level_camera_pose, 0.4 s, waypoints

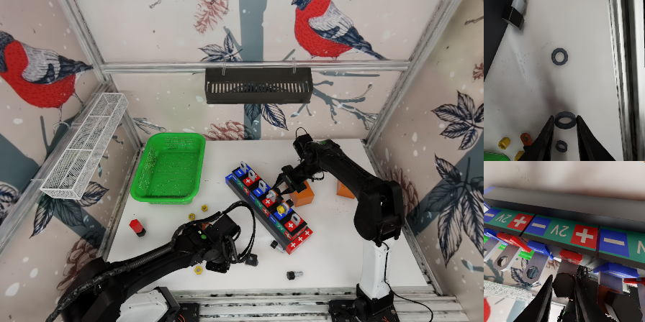R 129 747 480, -64 76 -13, 53 31 -79, 26. L -48 829 267, 26 95 15, -20 21 -96, 29. Camera 887, 0 77 64, 100 0 0
R532687370436576487553531421026 L488707317526595515480521404029

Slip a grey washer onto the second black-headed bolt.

R532687369436576487554532422000 L496700328551578537505540408000
